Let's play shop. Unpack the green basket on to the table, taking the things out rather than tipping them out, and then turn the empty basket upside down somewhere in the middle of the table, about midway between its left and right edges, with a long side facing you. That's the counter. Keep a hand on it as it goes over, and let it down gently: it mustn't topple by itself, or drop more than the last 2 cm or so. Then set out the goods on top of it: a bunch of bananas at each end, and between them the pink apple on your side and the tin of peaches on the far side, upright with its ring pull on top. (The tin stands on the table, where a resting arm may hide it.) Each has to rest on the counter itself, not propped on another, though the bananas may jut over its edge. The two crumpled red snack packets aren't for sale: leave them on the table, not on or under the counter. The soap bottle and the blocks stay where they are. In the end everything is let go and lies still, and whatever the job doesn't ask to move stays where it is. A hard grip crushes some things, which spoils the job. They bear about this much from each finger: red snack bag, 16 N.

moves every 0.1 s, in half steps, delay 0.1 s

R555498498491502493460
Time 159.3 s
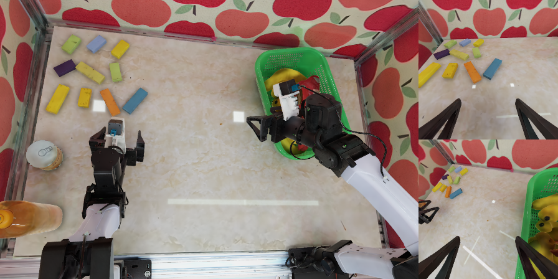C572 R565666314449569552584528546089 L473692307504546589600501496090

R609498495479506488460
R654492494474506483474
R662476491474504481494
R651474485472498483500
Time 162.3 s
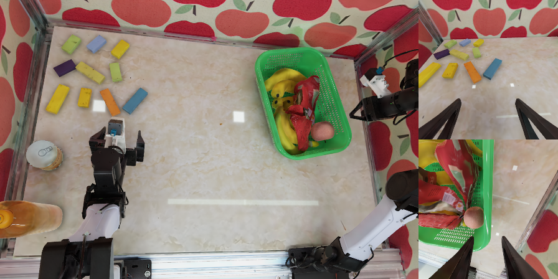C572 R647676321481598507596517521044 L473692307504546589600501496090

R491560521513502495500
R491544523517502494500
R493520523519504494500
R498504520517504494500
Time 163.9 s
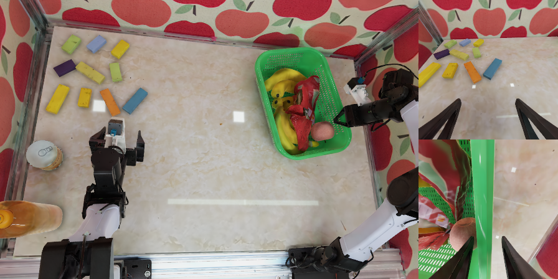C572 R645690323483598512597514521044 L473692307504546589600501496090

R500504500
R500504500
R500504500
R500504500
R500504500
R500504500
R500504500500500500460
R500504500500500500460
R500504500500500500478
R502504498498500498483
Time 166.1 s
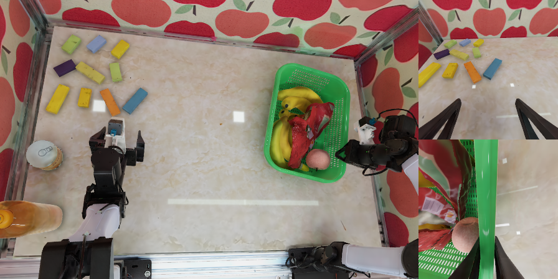C572 R638690292488597519595517475018 L473692307504546589600501496090

R438500442497562494490
R438500446497564494490
R434500458495568493490
R433500466495572493490
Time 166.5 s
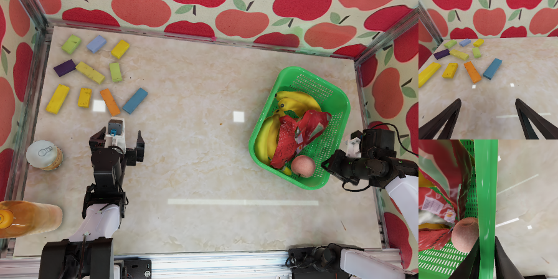C572 R624690284492597521587517454017 L473692307504546589600501496090

R432500478495574493490
R433502484495576493490
R434502500493578491490
R436500517493580491490
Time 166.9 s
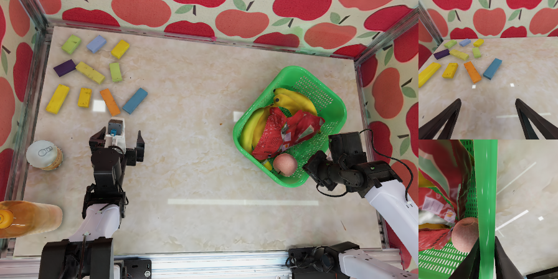C572 R608690282497597522573517434017 L473692307504546589600501496090

R439500537493580491490
R445500542493578491490
R454500553493574491490
R461502562491570491490
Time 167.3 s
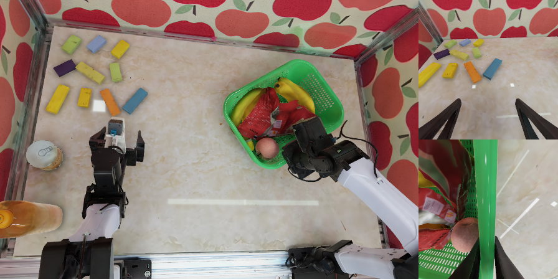C572 R593690292504597522550517415017 L473692307504546589600501496090

R478502572491564491490
R487502577489558491490
R502502573489548491490
R514502570487542490490
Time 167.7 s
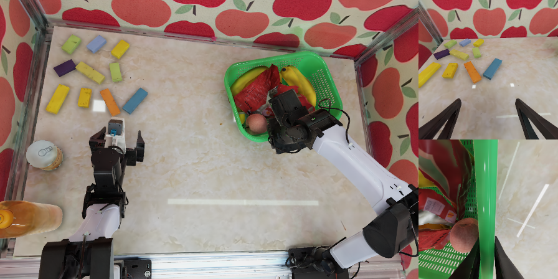C572 R583690309510597521525518405017 L473692307504546589600501496090

R527502547487534492490
R531504528485526492490
R529504497485516492490
R524504483485510492490
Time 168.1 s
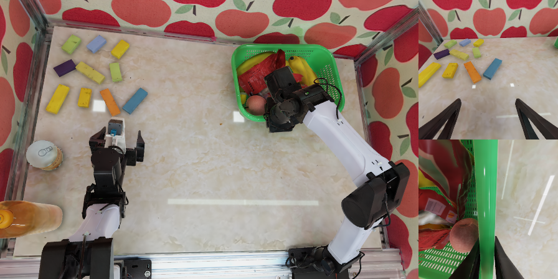C572 R583690322513597520510519402017 L473692307504546589600501496090

R521506474485506492490
R521506474485506492490
R521506474485506492490
R521506474485506492490
R521506474487506492490
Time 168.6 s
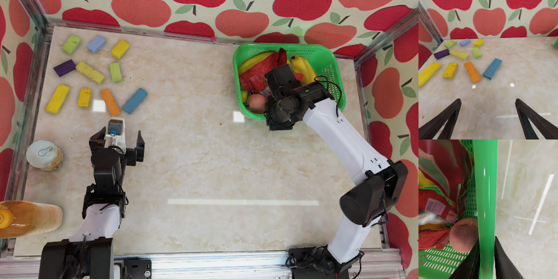C572 R583689322513597519509518402017 L473692307504546589600501496090

R521508476487504492490
R519510476487502492490
R519510478489502493490
R516512480489500493490
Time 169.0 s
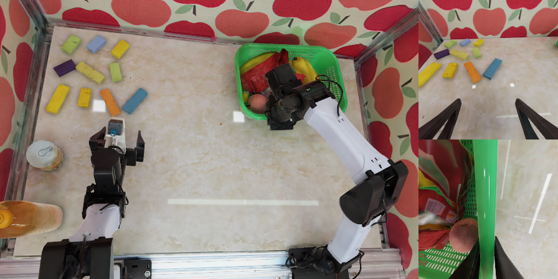C572 R584689322514597518507517402017 L473692307504546589600501496090

R514512480489500493490
R514512480491500493490
R512512481491500493490
R512512481491500493490
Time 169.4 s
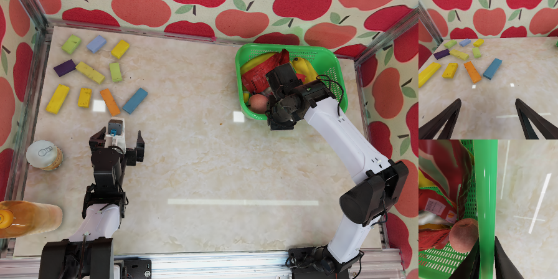C572 R584689322514597517506517402017 L473692307504546589600501496090

R512512481491500493490
R512512481491500493490
R512512481491498493490
R512510483491498493490
R512510483491500493490
R512510483491500495490
R512510483491500495490
R510510483491498495490
R510510483491500495490
R510510483491500495490
R510510483491500495490
R510510483491500495490
R508510483491500495490
R508510483491500495490
R505504491496500498490
R500500500500500500490
R500500500500500500523
R500500498500500500523
R496496504502500502519
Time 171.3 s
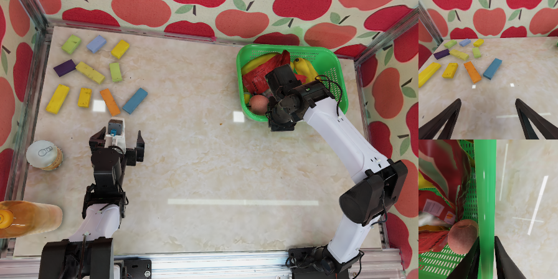C572 R587691319519597512507511401029 L473692307504546589600501496090

R469468539522498517500
R451452561533498524500
R443450572539498529500
R442392562539498529500
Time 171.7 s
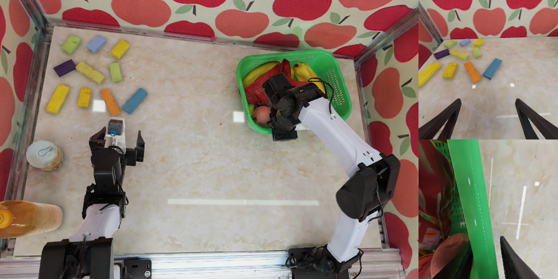C572 R592696312527596499506498400039 L473692307504546589600501496090

R448336550539498527500
R465322556540474517500
R483340556538450506500
R496392568533428496500
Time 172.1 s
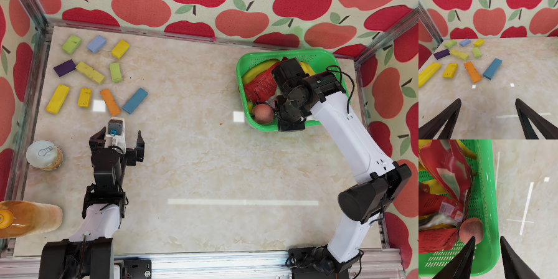C572 R589678317521597509510507401039 L473692307504546589600501496090

R502432585532416488500
R504450601534410484494
R504448617540406487494
R503446629546404487500
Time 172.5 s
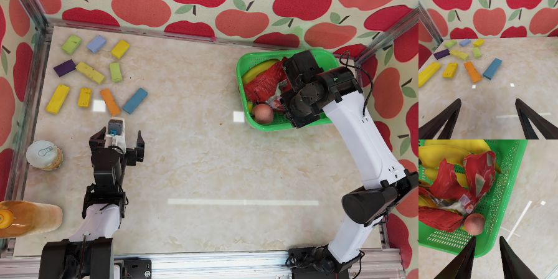C572 R591671320521596517547505412035 L473692307504546589600501496090

R499446633548402487500
R494444634550402488500
R490442638554400490500
R486444639553400492500
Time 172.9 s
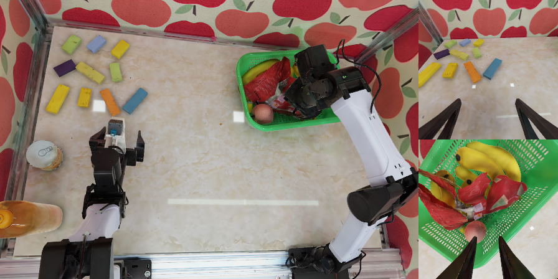C572 R596672330517594528581502441034 L473692307504546589600501496090

R484444641553398492500
R477442642555400494500
R476446638555402494500
R472454622551420496500
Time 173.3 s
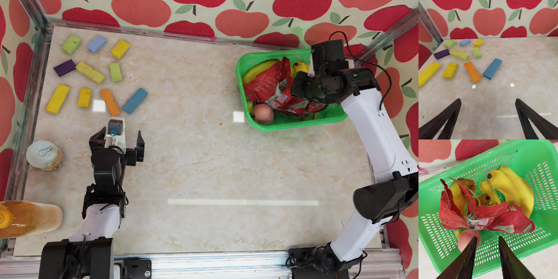C572 R600672340506592539598501482034 L473692307504546589600501496090

R467460609546436499500
R465462593540456503500
R464456582539470507500
R467446577539482511500
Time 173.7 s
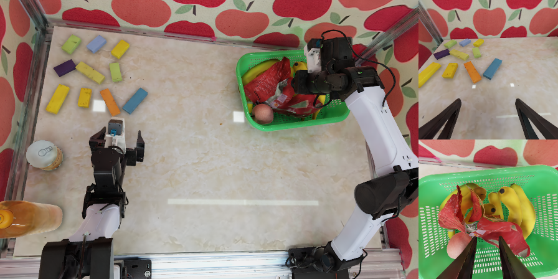C572 R600674345498591542600498509034 L473692307504546589600501496090

R469440575541488511500
R471440575541492513500
R471440573541492513500
R474444569539494511500
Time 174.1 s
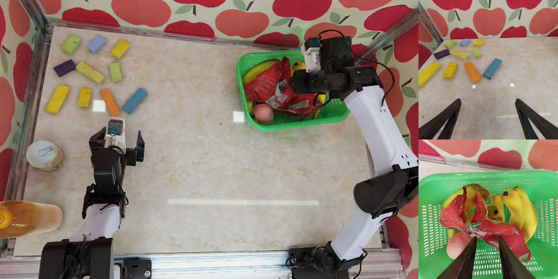C572 R599674347495590543599499514034 L473692307504546589600501496090

R479454560533496510500
R486460553529498507500
R491466543524500505500
R492474535520500504500
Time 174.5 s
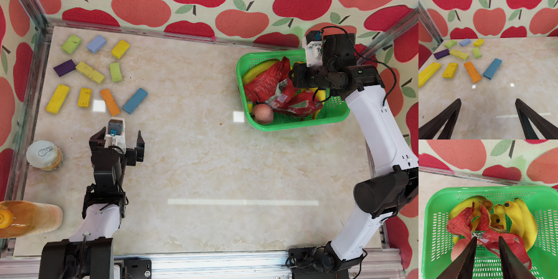C572 R597670351491586550599501516034 L473692307504546589600501496090

R495480526514500502500
R498488518510500501500
R499494512506500501500
R499500506
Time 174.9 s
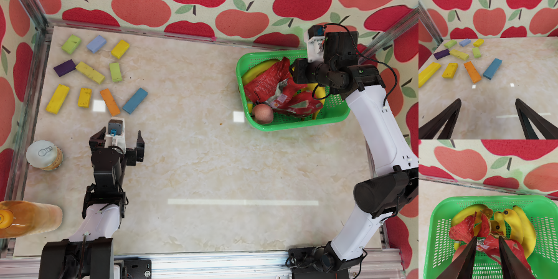C572 R596668355490582556599501516034 L473692307504546589600501496090

hold
R502504498
R502506496
R500506496
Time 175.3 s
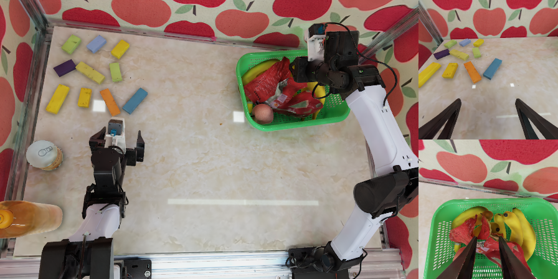C572 R596667356490581557599501516034 L473692307504546589600501496090

R500506496
R502506496
R502506496
R500506496
R500506496
R504498462494492499500
R508492428490482497500
R506482432492482499500
R503452460504488502500
R499444488510494503500
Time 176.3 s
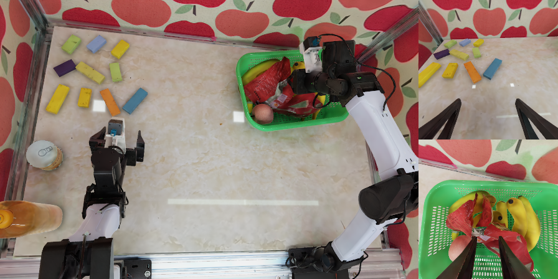C572 R597672348488586550598500522034 L473692307504546589600501496090

R499462490508496503500
R499472492
R499472492
R501470494
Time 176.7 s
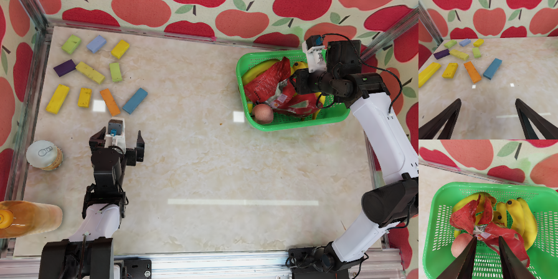C572 R597669347487585551597501524034 L473692307504546589600501496090

R500476496
R502488498
hold
R502508500
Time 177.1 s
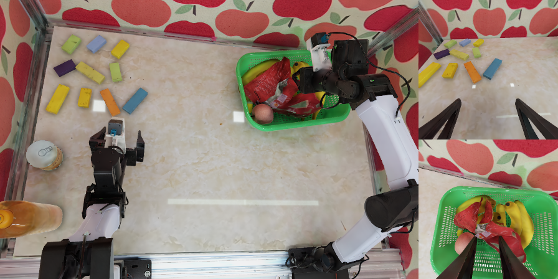C572 R597665346486583554597501525034 L473692307504546589600501496090

R500508500
R500508500
R500506502
R500506502
R500506502
R500504502
R500504502
R500504502
R489530539499494506500
R481554576502486514500
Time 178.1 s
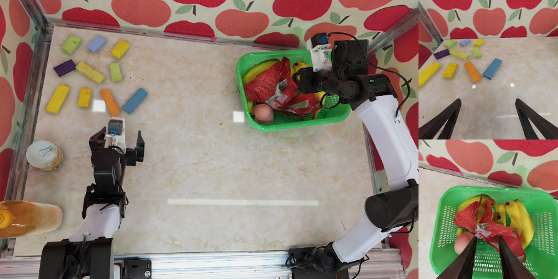C572 R597665346485583553597501525034 L473692307504546589600501496090

R479574592502484514500
R482582583503486512500
R484554554505490509500
R483520540509494505500
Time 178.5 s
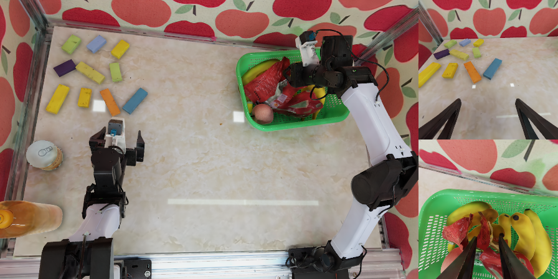C572 R596680357478584550595507529034 L473692307504546589600501496090

R486492531512496503500
R489492523508496503500
R492496517506498503500
R492498513
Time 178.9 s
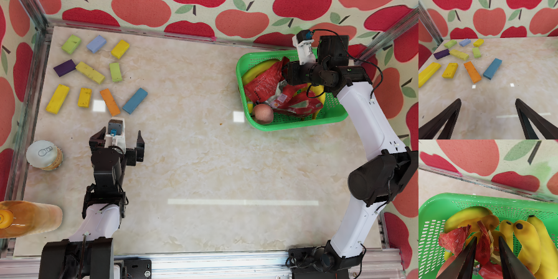C572 R595681360476582552595508531034 L473692307504546589600501496090

R493498511
R493500511
R495500509
R495500505
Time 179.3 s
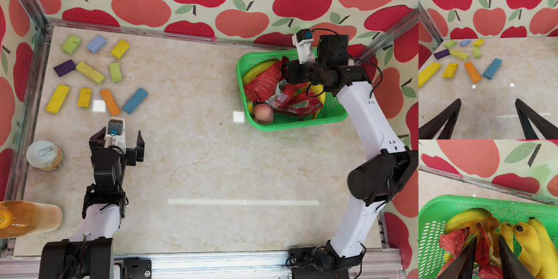C572 R595681361476582552595508531034 L473692307504546589600501496090

hold
hold
hold
hold
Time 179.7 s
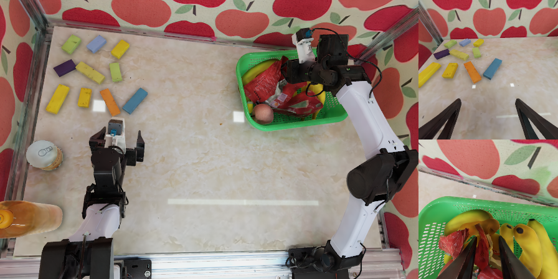C572 R594681362476581553595508531034 L473692307504546589600501496090

hold
R500500500500500500495
R500500500500500500495
R500500500500500500495
R502500500500500500495
R502500500500500500495
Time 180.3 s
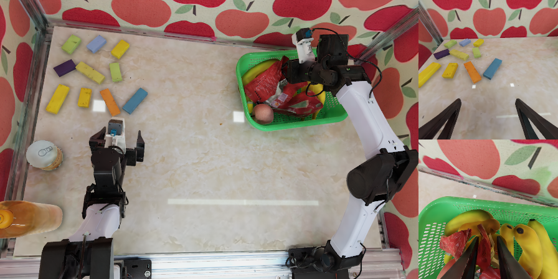C572 R594681362475581553595509531027 L473692307504546589600501496090

R502500500500500498495
R500500500500500498495
R502500500500500498495
R504500500500500498495
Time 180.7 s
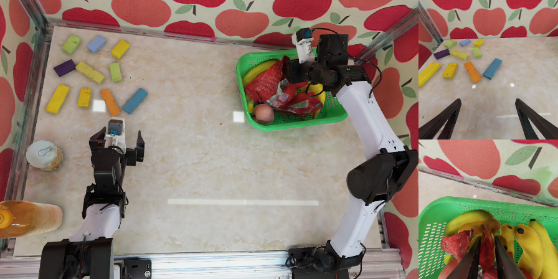C572 R594681361475581553595509531020 L473692307504546589600501496090

R504500500500500498495
R502500500500500498495
R500500500500500498508
hold
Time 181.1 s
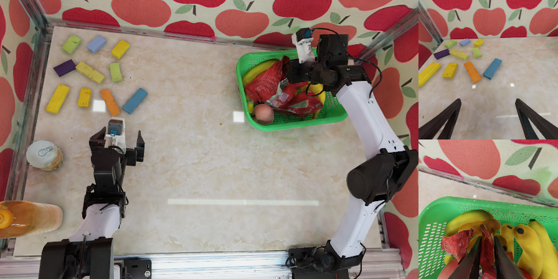C572 R594680362475581553594509532018 L473692307504546589600501496090

R503442494508502501500
R503384490516502504500
R504328480523502507500
R503282470529502511500
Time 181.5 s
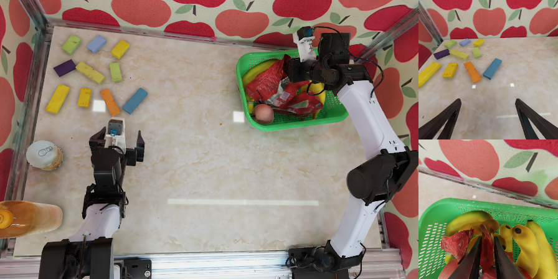C572 R594677362475580554595508532018 L473692307504546589600501496090

R523286426516508516500
R541316388502512520500
R566394345475518523500
R579460322455520525500
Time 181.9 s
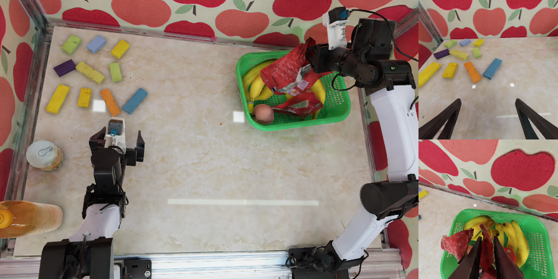C572 R598647355474572564595509530018 L473692307504546589600501496090

R579510308440520527500
R573528305436518529500
R565540304442516529500
R559542304448514528500
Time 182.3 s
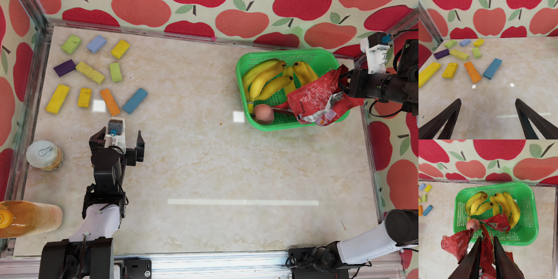C572 R615644331474583550596522514018 L473692307504546589600501496090

R550558311461510526500
R543568324473506521500
R537586337484502518500
R538590351492498515500
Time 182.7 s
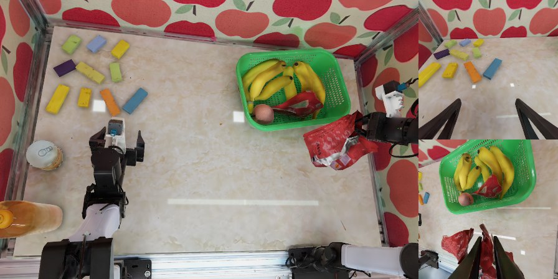C572 R627655302470589534594533497018 L473692307504546589600501496090

R540590366499496512500
R539590374503494510500
R539592376503494510500
R537594375503492510500
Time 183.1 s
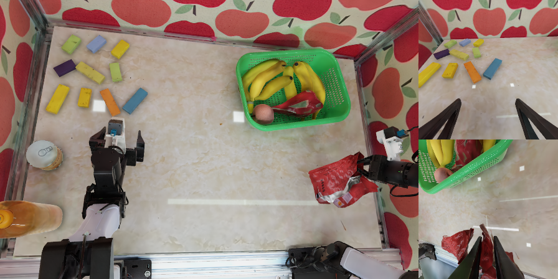C572 R638672279467590530592537489018 L473692307504546589600501496090

R532596385505490511500
R522600394505488509500
R504594432507486507500
R488590466507486505500
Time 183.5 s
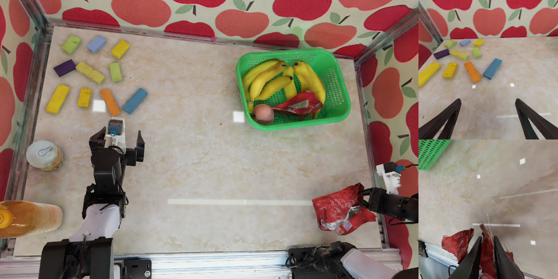C572 R647689260465589529590540485018 L473692307504546589600501496090

R481568492507486505500
R482548498508492503500
R484524498505496505500
R480512498505496505500
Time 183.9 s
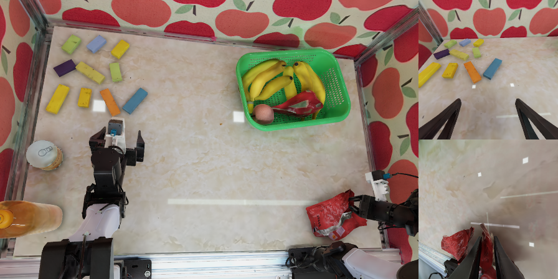C572 R647699258463588529591541490018 L473692307504546589600501496090

R480506496504496504500
R478504495503498506500
R477504493503498506500
R475504491501498508500
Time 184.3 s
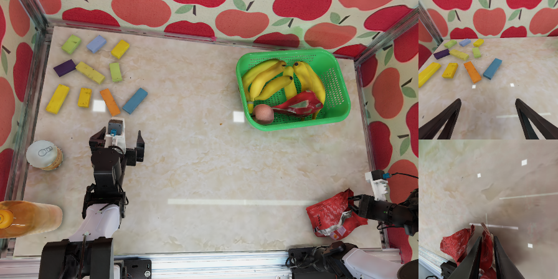C572 R648700258464588530591540491018 L473692307504546589600501496090

R477502493501498506500
R484496496
R490494499
R494494499
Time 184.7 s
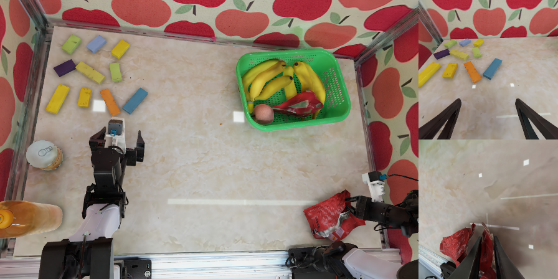C572 R646701258463588530591541493018 L473692307504546589600501496090

R494496499
R494498497
R494500497
R494500497
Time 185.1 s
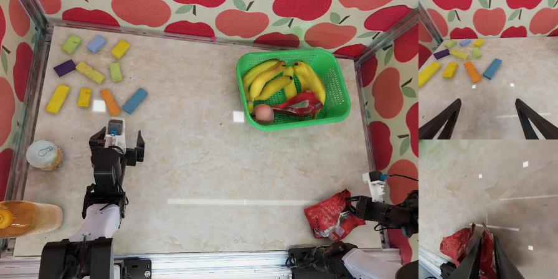C572 R646701258463588531591541493018 L473692307504546589600501496090

R496500498
R496500498
hold
hold
hold
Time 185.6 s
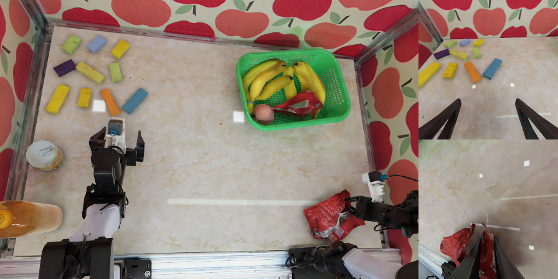C572 R645700258462587530591542493018 L473692307504546589600501496090

hold
R500500500500502502514
R500500500500500502514
R500500500500500500508
hold
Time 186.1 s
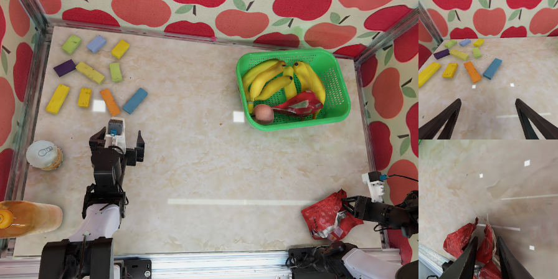C572 R645700258462587531590542493031 L473692307504546589600501496090

hold
hold
R526444499
R551390498500502500500
R535370546493520493500
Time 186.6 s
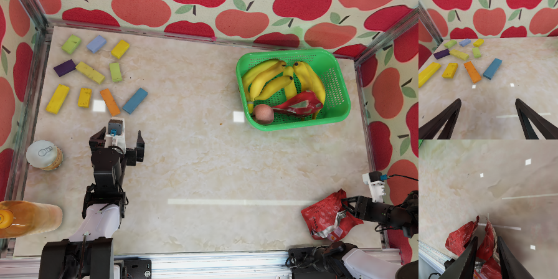C572 R646697258461587530590543492031 L473692307504546589600501496090

R496384588485538492500
R440422620474556495500
R436442633468578494500
R454450650469594486540
